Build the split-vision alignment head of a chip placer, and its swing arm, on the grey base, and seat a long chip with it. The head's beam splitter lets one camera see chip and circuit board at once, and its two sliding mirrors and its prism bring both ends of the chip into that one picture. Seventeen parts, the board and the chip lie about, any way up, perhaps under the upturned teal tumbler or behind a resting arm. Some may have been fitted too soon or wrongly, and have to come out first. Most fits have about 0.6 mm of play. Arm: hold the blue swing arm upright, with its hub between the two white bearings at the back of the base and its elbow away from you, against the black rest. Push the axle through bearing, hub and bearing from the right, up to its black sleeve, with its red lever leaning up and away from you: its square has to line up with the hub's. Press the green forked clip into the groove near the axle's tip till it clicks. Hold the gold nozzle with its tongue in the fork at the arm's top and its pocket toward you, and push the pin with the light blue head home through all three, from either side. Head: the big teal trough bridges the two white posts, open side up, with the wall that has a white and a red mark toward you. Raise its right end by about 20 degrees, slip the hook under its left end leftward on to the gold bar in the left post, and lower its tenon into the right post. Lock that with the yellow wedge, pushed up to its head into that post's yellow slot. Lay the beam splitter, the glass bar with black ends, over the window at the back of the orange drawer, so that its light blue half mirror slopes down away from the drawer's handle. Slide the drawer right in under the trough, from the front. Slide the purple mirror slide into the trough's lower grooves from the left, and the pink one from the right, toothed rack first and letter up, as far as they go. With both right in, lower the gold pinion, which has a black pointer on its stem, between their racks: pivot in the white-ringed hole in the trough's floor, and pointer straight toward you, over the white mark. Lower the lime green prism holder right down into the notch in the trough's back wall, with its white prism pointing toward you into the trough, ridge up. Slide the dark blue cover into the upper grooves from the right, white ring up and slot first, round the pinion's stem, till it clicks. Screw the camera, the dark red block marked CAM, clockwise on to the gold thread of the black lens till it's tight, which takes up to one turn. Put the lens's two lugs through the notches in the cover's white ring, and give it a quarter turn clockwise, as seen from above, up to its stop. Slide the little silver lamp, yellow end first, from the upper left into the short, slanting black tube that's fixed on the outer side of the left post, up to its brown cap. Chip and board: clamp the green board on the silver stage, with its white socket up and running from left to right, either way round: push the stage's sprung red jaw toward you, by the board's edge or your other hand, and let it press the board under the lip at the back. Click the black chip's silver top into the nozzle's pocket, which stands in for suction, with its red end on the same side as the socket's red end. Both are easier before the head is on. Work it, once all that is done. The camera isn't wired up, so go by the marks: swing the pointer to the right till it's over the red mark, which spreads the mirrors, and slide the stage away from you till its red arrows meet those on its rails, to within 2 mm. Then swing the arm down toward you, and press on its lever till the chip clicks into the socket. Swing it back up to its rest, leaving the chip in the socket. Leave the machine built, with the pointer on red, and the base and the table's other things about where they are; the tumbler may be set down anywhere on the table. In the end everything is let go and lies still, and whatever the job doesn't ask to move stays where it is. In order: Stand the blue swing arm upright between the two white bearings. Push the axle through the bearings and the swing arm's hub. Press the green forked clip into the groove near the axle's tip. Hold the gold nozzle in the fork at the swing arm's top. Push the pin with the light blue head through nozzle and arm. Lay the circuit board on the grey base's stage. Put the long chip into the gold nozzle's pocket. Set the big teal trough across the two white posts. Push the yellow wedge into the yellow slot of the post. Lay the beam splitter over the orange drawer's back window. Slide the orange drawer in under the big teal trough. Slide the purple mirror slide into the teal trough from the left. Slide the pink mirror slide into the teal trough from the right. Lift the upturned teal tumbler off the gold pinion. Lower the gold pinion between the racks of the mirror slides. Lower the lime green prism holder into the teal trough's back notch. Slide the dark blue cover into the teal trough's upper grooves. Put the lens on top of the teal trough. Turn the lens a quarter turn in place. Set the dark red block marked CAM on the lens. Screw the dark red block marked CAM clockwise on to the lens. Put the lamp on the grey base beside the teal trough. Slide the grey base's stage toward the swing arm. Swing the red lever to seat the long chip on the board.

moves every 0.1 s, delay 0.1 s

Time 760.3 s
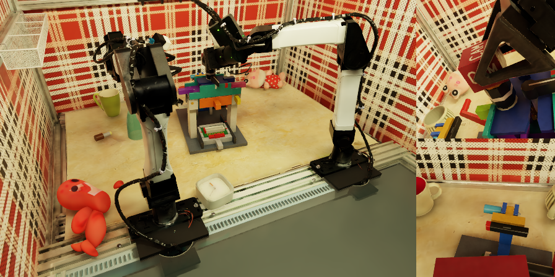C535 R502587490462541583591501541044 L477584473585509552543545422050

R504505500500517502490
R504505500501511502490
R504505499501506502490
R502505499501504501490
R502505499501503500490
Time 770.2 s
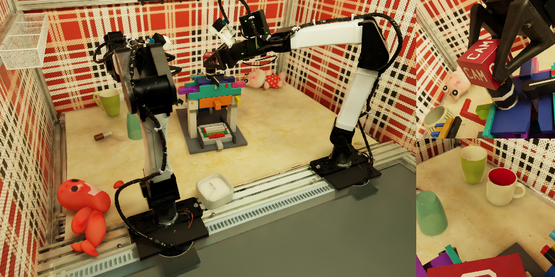C535 R501587489417538540541494591049 L477584473585509552543545422050

R504505502493518503490
R504505502494516503490
R503505502494515503490
R503505502494514503490
R503505502494514503490
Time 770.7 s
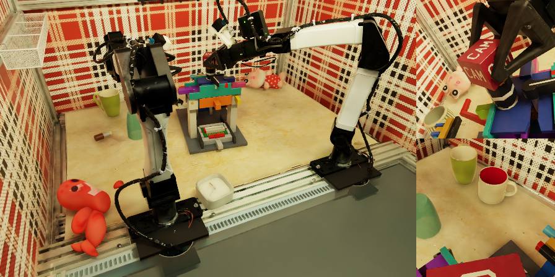C535 R501587489418538543544494590049 L477584473585509552543545422050

R503505502494514503490
R503505502494514503490
R503505502494514503490
R503505501494514503490
R503505502494514503490
R503505502494514503490
R504503502494506503490
R504502503494499502490
R503500502495491502490
R503499501496485501490
R502499498497487501490
R501498498498492500460
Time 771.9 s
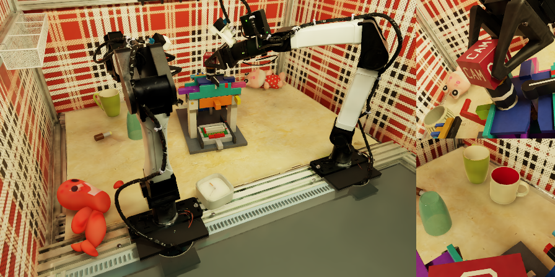C535 R502588489414538533535498594047 L477584473585509552543545422050

R500498499499497500535
R500498499499499500535
R500498500499500500530
R499497501
R499496501
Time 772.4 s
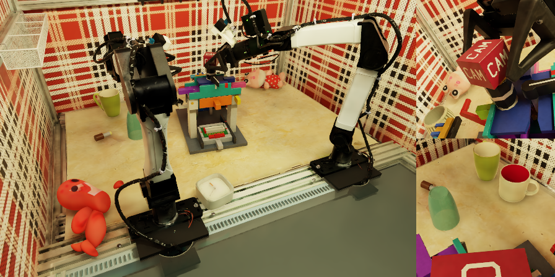C535 R502588489413540529531499595079 L477584473585509552543545422050

R499497501
hold
hold
hold
hold
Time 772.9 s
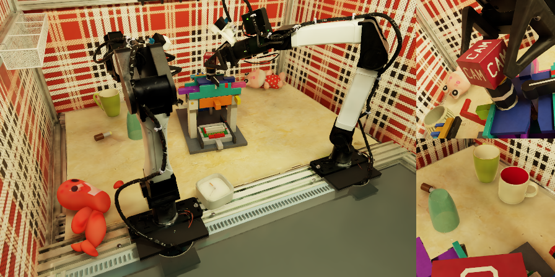C535 R502587489413539529531499595079 L477584473585509552543545422050

hold
R507494497 L494505500493496497500
R515487494 L488510500486493495500
R524480491 L483515501479490492500
R531471487 L481518501475488490500
R531465481 L481518502474488489500
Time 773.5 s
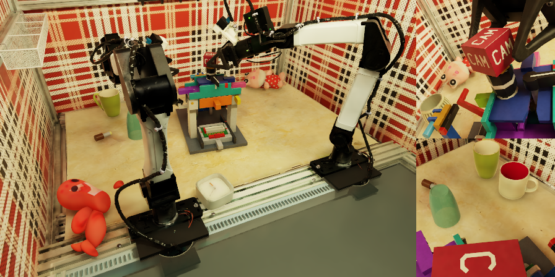C535 R505586488413540529531500595079 L474586472582512556549535420050

R527467476 L480518503474487489500
R513476470501500498500 L479518504473487488500
R501485467500501494500 L478518504473486488500
R490492466500503489485 L478517504474486488500
R486498471500507485485 L478518503474485488500
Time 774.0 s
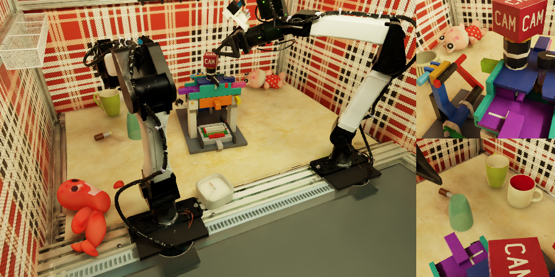C535 R510572478411538527529499596076 L467592473575520563564505423050

R482510479500510481475 L478517504475485487500
R482521483500511478483 L478517504475485487500
R483530492500512477475 L478517504476485487500
R483534498501512477484 L478517504476484487500
R484537503501511478475 L478517503477484487500
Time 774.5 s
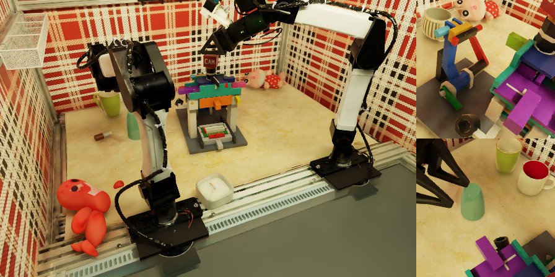C535 R497572468421553530533495594038 L459599473567530568574475438050

R484538504502510478483 L477516503477483487500
R486538504502509478475 L477516503477483487500
R486537503502509479483 L477516504477482487500
R491539507502509479495 L477517503478482486500
R496542511502509478500 L476517503478482486500
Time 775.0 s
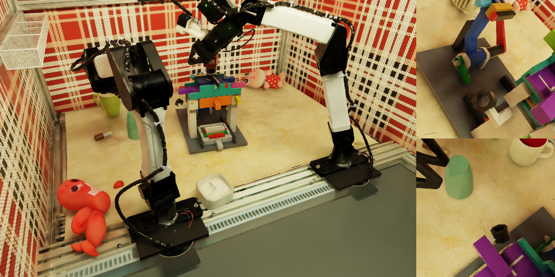C535 R485584469439570537540487591000 L451605474557540571579448466050

R502544514502507480500 L476517503479481486505
R504544515502506483500 L476517503479481487505
R507539513502504487500 L477517502480481487500
R505531514502503492500 L476517503480480487500
R504523511502502494500 L475517503481479487500
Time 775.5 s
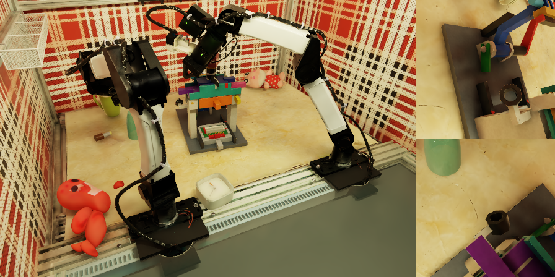C535 R483598473453579539542481589000 L444612474549550572573432498054

R502511507503502497500 L475517502481479487500
R501499504503501500500 L475516502481479487500
R501499502503500500500 L474516503481478487500
R502500502503500499500 L475517502482478487500
R503501502503500499500 L475518501482477487500
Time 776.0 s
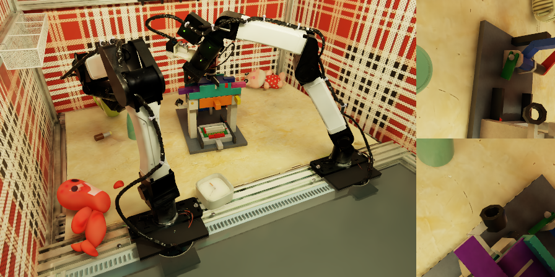C535 R483601474454580539543481588000 L436617475540559570559425530054

R503500502503500499500 L475518501482477487500
R503498501 L474518501482477488500
R503493501 L474517502483476488500
R502492501 L474518500483476488500
R502493500 L475519500483475488500
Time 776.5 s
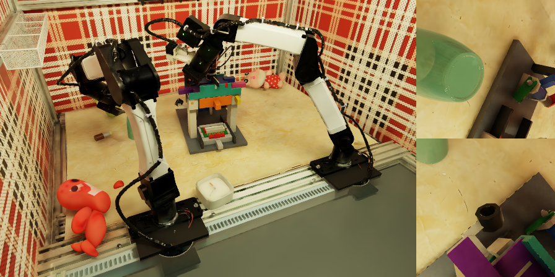C535 R483602475456580541543478588000 L430623475532567567539427555054

R501495499 L474519500484475489500
R501498499 L474519500484475489500
L474519499484474489500
L473519499484474489500
L474519498484473489500
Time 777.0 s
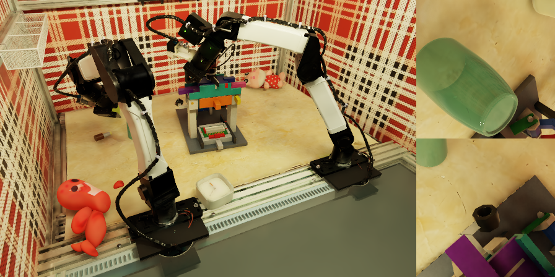C535 R484601475455579542543478588000 L421629476522576561509436577054

L474520498485473490500
L475520498485473490500
L475520497485473491500
L474520497485472491500
L474521496485472491500
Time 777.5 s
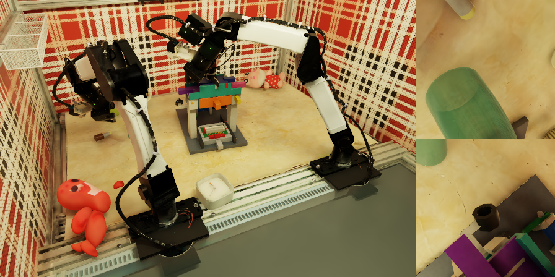C535 R484601475455579542543478588000 L413635476514583553479450584054

L475521496485471491500
L476521495486472492500
L479520494487475493500
L482517494489478494500
L487513495491484496500
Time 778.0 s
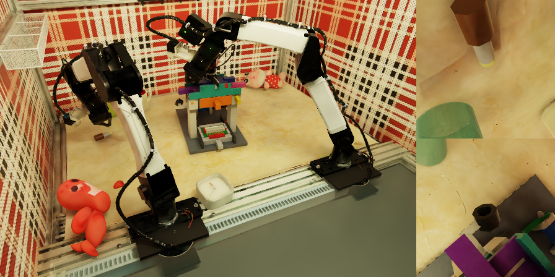C535 R484601475455579542543478588000 L407640477508588546454462580054

L489512494492486497500
L489511495492487497500
L489512496492487497500
L488514496492487497500
L489514495492488497500
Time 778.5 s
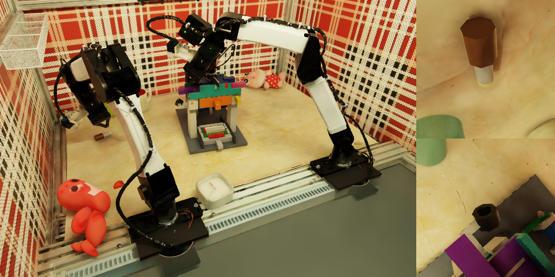C535 R484601475455579542543478588000 L403642477505591542441468574054

L492513494493490497500
L494510495494493498500
L496508494495495499500
L496508495496496499500
L496508495496497499500
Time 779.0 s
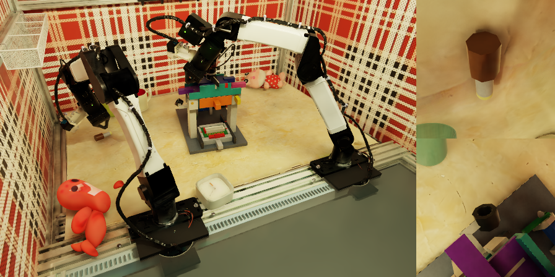C535 R484601475455579542543478588000 L402643477504592539435472571054

L496508495496497499500
L497507496497497499500
L498504497
L499501498
hold
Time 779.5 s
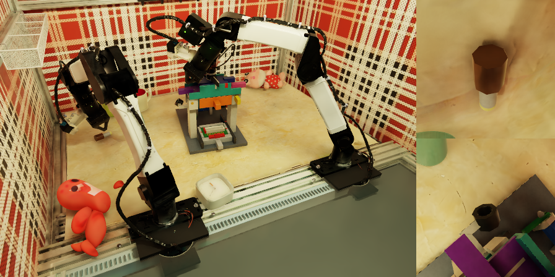C535 R484601475455579542543478588000 L401645476503593537433475570054

hold
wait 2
L498505502496500500500
L496510503491500499500
L494515502488499498500
L496519499485499497500
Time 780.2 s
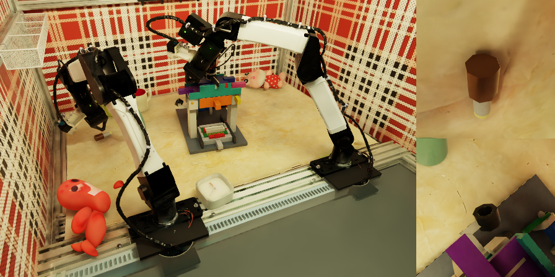C535 R484601475455579542543478588000 L398646477502594533432477570054

L498520495483498496500
L500519494482498496500
L502519493484499496500
L506519491486499496500
L508515491489500496500
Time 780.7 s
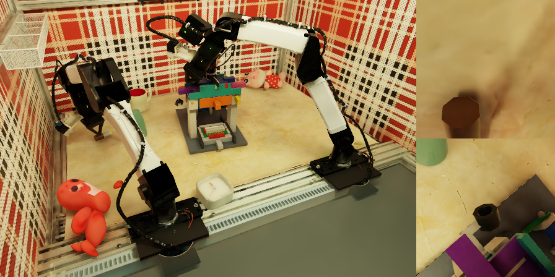C535 R484601475455579542543478588000 L393654478503599517430490570054

L508512493491500496500
L507510496494501497500
L507510497494501497500
L508510497495501497500
L507510498495501498500
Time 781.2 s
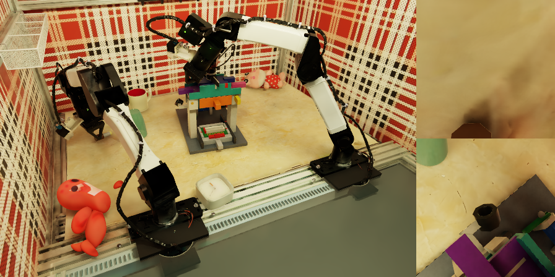C535 R484601475455579542543478588000 L393658476506599511429496570054

L507511497495501498500
L507508498496501498500
L507506499497501498500
L507503499497501499500
L507502499497501499500
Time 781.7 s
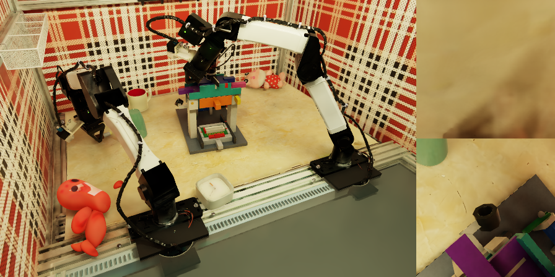C535 R484601475455579542543478588000 L393660476507599508429499570054

L506502499
L507502499
L506503499
L504502499
L502501499
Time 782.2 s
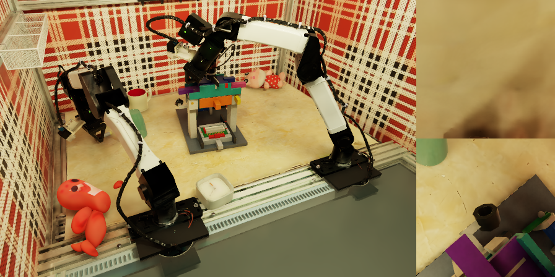C535 R484601475455579542543478588000 L395660476508600506430501571054

hold
hold
hold
hold
L499499500501500500460
L499499500501500500460
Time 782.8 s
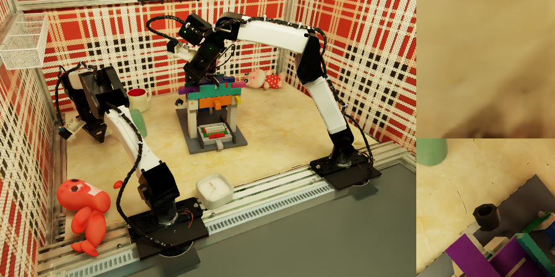C535 R484601475455579542543478588000 L395661476508600505430502571045

L499499500501500500464
L500499501501500500478
L500499501501501500478
L500499501501501500478
hold
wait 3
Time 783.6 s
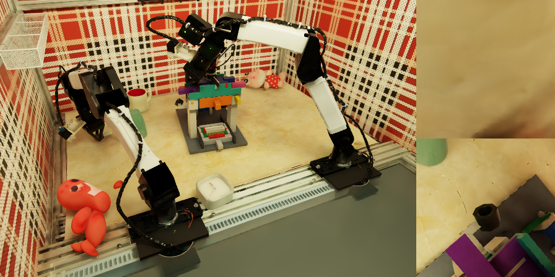C535 R484601475455579542543478588000 L395661476508600505430502571022

hold
hold
hold
L502489496
L503479492501500501490
L506469490506504506490
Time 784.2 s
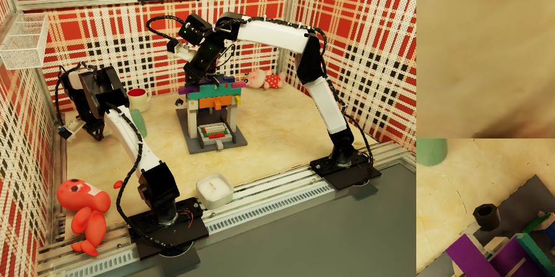C535 R484601475455579542543478588000 L396661475509599505430502572022

L508460490511509510490
L506452494517512516490
L500450502522514520490
L500455505523515520490
L501460505523516520490
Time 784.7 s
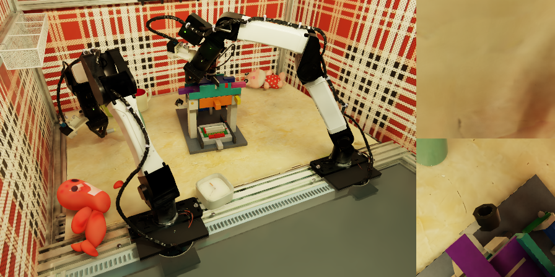C535 R484601475455579542543478588000 L403648467499598518441486579022

L502462505523516520490
L503461505523516520490
L502458506523515520490
L501457506523515520490
L502457504523515520490
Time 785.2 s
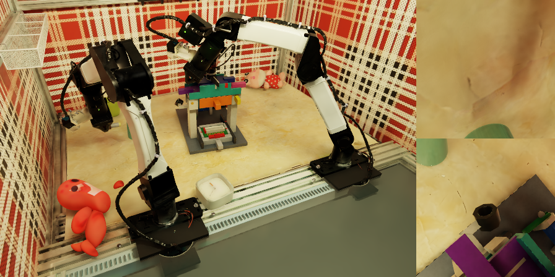C535 R484601475455579542543478588000 L410639464489591540461459583022

L503457503523516520490
L506456505523516520490
L508455507524516521490
L512456512524517521490
L514457516524517521490
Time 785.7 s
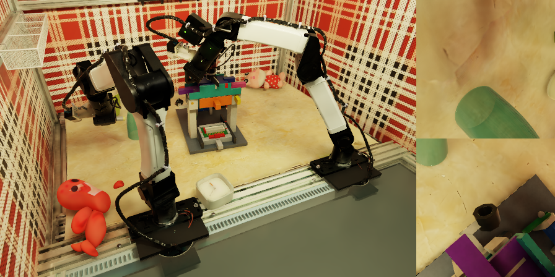C535 R484601475455579542543478588000 L417629460484577562485436576022

L515459522524517521490
L517461526524517521490
L519464531524517521490
L519464534525517521490
L519463535526517521490
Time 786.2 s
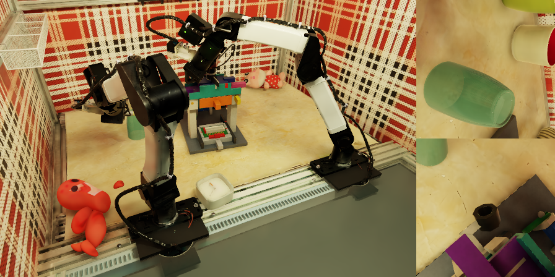C535 R484601475455579542543478588000 L425624465486562578508423563022

L518461535527516522490
L518459535528516522490
L519457535529516522490
L519458534529516522490
L521462533528516522490
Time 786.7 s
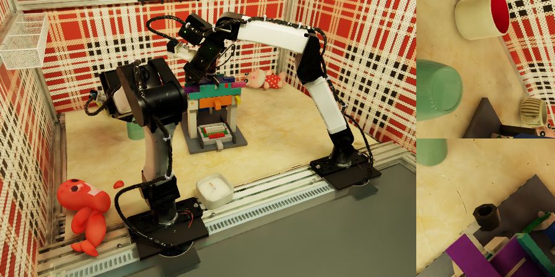C535 R484601475455579542543478588000 L435620474495541591532414540022

L522464532527516522490
L524463530528516522490
L525464528527515520490
L526467524526513519490
L522469518522510516490
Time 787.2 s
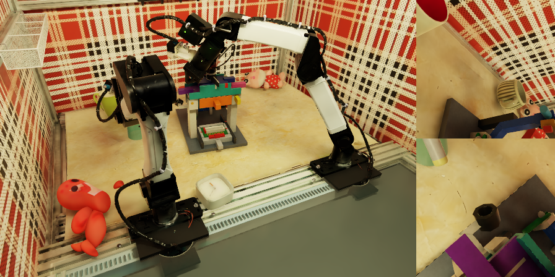C535 R484601475455579542543478588000 L444617485508520598552415513022

L518474512518506512490
L515478508515503509490
L513483506512501507490
L509487505509500505490
L505488505508499505490
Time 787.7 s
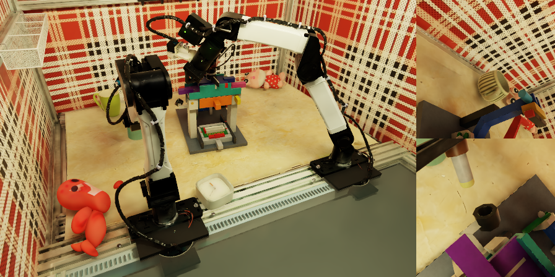C535 R484601475455579542543478588000 L453616488516511598558419499022

L503488504508498504490
L504490504508498504490
L504492503507498503490
L502490504507499503490
L500487503508499503490
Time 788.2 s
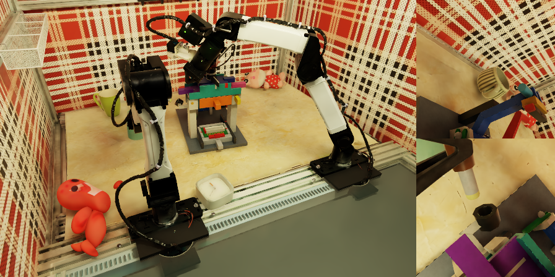C535 R484601475455579542543478588000 L456617488516510598559419499022

L498486503508499503490
L498485503508499503490
L498486503507499503490
L498486503507499503490
L499487503506499503490
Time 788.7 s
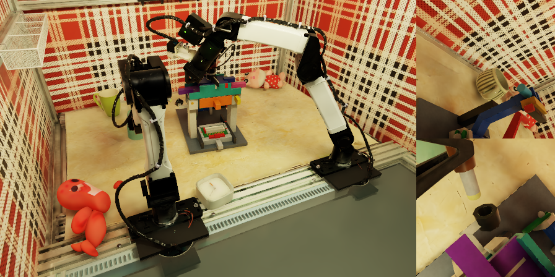C535 R484601475455579542543478588000 L456617488516509598560420498022

L499489502505499503490
L499491502504499502490
L499494501
L499497501
hold
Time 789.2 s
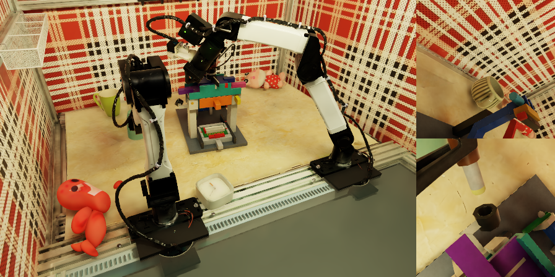C535 R484601475455579542543478588000 L456614489514504599562421494022

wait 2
L503502501
L505504501499501500490
L506506501
L506506500499501501490
L506507500
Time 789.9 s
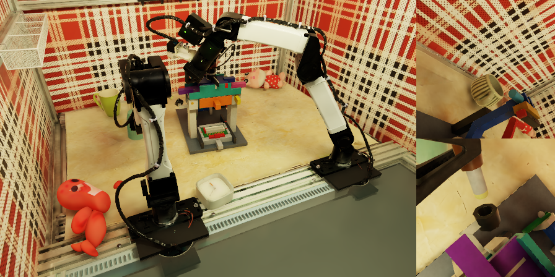C535 R484601475455579542543478588000 L458615490515504599562422494022

L507507499
L506508498499500501490
L505508497
L503507497
L502506497
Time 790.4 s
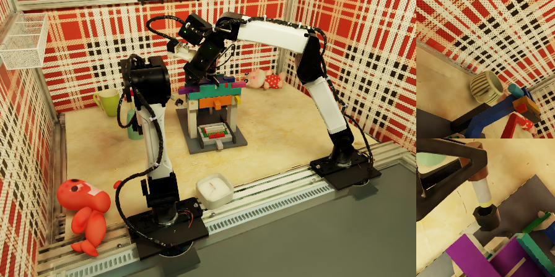C535 R484601475455579542543478588000 L460616490516504599563423493022

L501506497
L500506497
L500506497
L500506497
L500505498
L500503499
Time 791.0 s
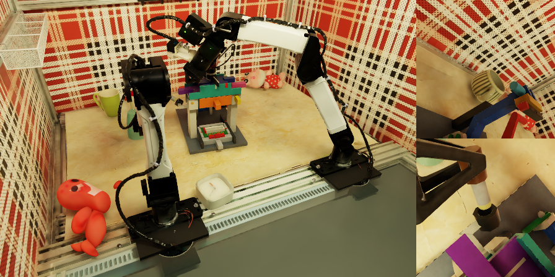C535 R484601475455579542543478588000 L460617489516505599563423494022

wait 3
L501500500
L502501500
L502501500
L502501500
L502501500
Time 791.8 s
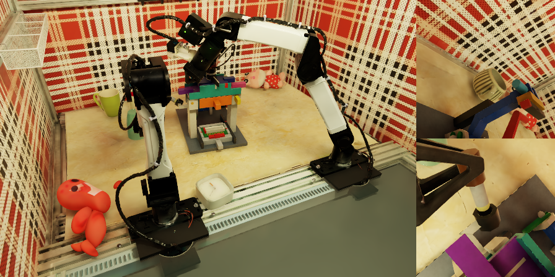C535 R484601475455579542543478588000 L460618489515506599563422494022

L503501500
L503502500
L503502500
L503502501
L503501501
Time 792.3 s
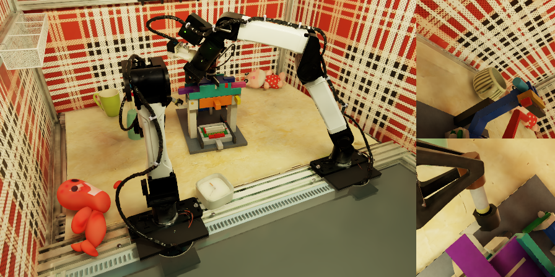C535 R484601475455579542543478588000 L461618489515506599563422495022

L503501501
L503501500
L503502500
L504503500
L504503501
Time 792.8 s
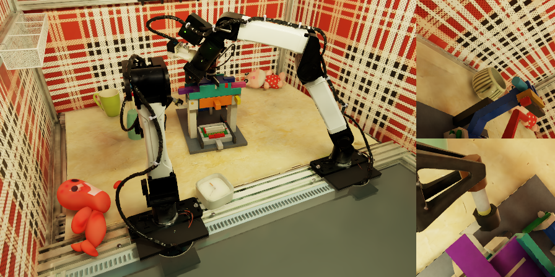C535 R484601475455579542543478588000 L462618489515505599563423494022

L504503501
L502503500
L501502500
hold
hold
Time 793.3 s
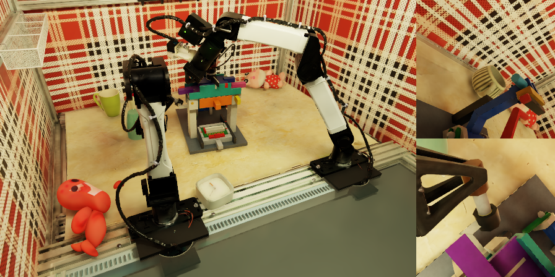C535 R484601475455579542543478588000 L463619489516505599563423494022

L502502500
L503503500
L504504500
L504504500
L504504500
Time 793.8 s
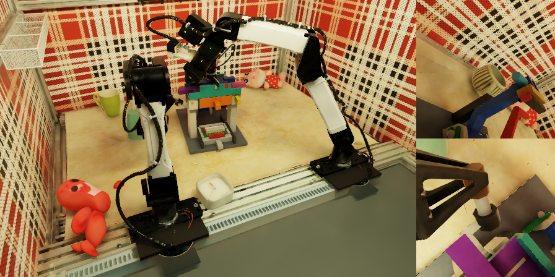C535 R484601475455579542543478588000 L464620489516505599563423494022

L504504500
L504504500
L504504500
L504504500
L504504500
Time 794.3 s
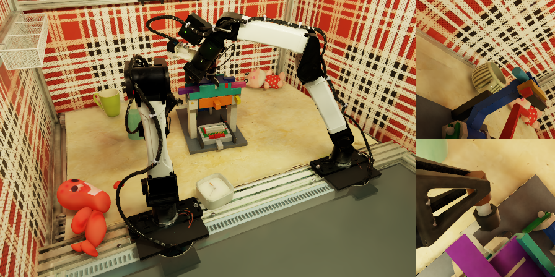C535 R484601475455579542543478588000 L465621489516505599563423494022

L504504500
L504504500
L504504500
L504504500
L503503500
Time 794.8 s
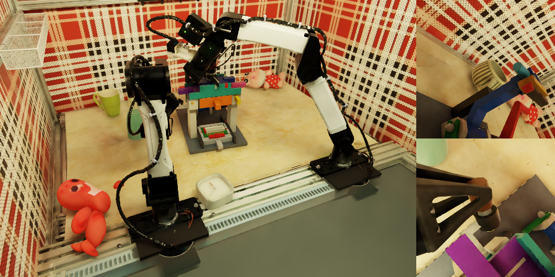C535 R484601475455579542543478588000 L467622489516505599563423494022

L503503500
L503503500
L503503500
L503503500
L502502500
